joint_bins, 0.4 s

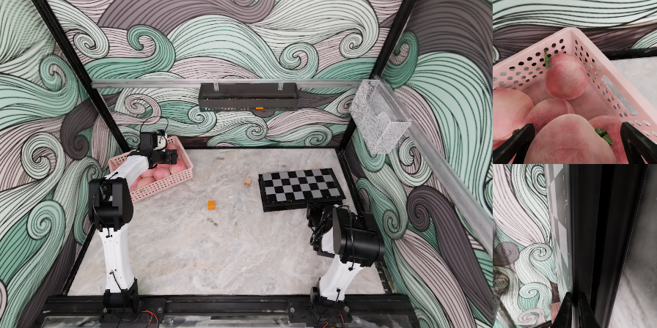R joints -12 103 18 63 -16 84, 379 -334 53, 93 10 -36, -36 -3 -93, 6. L joints 1 131 105 -20 3 3, 610 303 99, 70 -4 -71, -7 -100 0, 85. Camera -124 -68 902, 65 0 -76, 0 -100 0

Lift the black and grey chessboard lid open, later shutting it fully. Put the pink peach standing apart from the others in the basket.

132 90 157 48 134 126 1 128 128 128 128 128 128 231
